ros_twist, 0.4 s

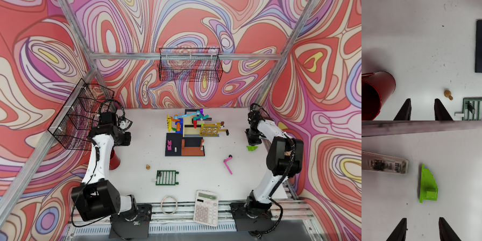R 363 -404 84, 9 -28 -96, -99 2 -10, 38. L 309 348 201, 40 -5 -91, -1 -100 5, 27. Camera -123 65 890, 64 -2 -77, -2 -100 1

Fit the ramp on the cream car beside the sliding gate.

right_twist: {linear: {x: 0.002, y: -0.008, z: -0.018}, angular: {x: 0.02, y: 0.04, z: -0.08}}
right_gripper: {position: 0.038}
left_twist: {linear: {x: 0.000, y: 0.000, z: 0.000}, angular: {x: 0.00, y: 0.00, z: 0.00}}
left_gripper: {position: 0.028}
